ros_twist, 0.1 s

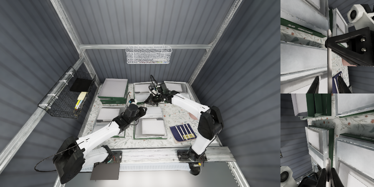R 357 20 182, 11 78 -62, -2 -62 -79, 7. L 290 33 181, 62 -62 -48, -1 -62 78, 27. Camera -46 68 798, 63 0 -78, -1 -100 -1

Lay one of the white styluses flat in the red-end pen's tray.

right_twist: {linear: {x: 0.000, y: 0.001, z: -0.005}, angular: {x: 0.00, y: 0.00, z: 0.00}}
right_gripper: {position: 0.000}
left_twist: {linear: {x: -0.002, y: 0.003, z: -0.001}, angular: {x: 0.00, y: 0.00, z: 0.00}}
left_gripper: {position: 0.028}
